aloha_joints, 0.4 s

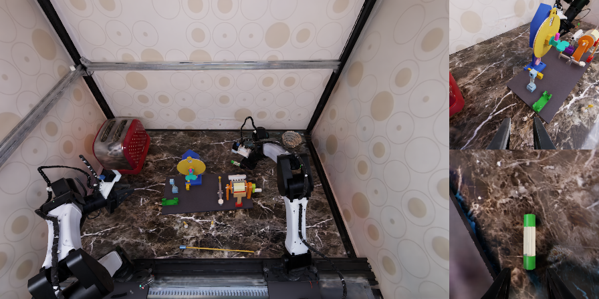R joints 9 129 95 -37 -23 -50, 479 -160 33, 22 45 -87, 89 -45 0, 36. L joints 36 60 44 -55 61 70, 240 303 207, 65 -61 -45, -68 -73 0, 25. Camera -127 -56 885, 64 -1 -77, -1 -100 0
[0.630, 1.054, 0.762, -0.961, 1.058, 1.219, 0.26, 0.153, 2.250, 1.659, -0.647, -0.407, -0.878, 0.38]

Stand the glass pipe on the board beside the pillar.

[0.630, 1.054, 0.762, -0.961, 1.058, 1.219, 0.26, 0.166, 2.294, 1.664, -0.600, -0.399, -0.857, 0.40]
